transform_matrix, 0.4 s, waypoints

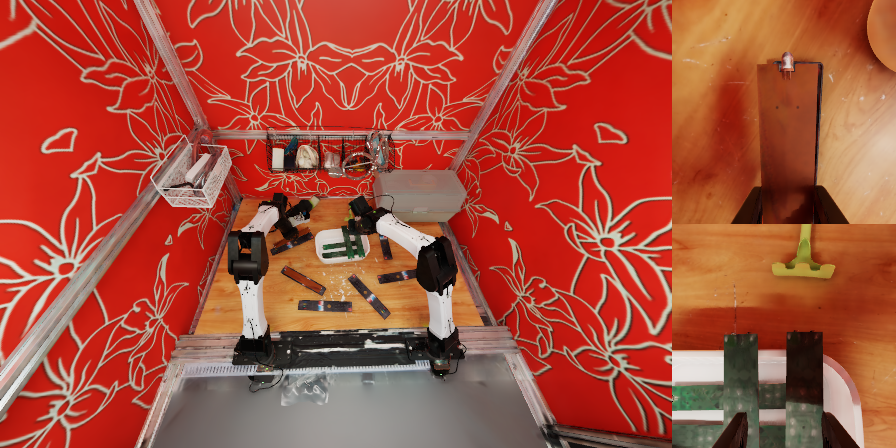R 458 -49 112, 48 13 -86, 10 -99 -10, 44. L 468 235 60, 18 -25 -95, -86 -51 -2, 30. Camera -106 68 851, 63 -3 -78, -3 -100 2
right matrix: 0.870 0.100 0.484 0.458 0.039 -0.990 0.134 -0.049 0.492 -0.098 -0.865 0.112; gripper: 0.044
left matrix: 0.479 -0.860 0.176 0.468 -0.822 -0.510 -0.253 0.235 0.308 -0.023 -0.951 0.060; gripper: 0.030

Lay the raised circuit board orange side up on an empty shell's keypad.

right matrix: 0.879 0.090 0.468 0.459 0.067 -0.996 0.066 -0.058 0.472 -0.027 -0.881 0.099
left matrix: 0.451 -0.881 0.141 0.461 -0.859 -0.472 -0.197 0.241 0.240 -0.032 -0.970 0.035; gripper: 0.019
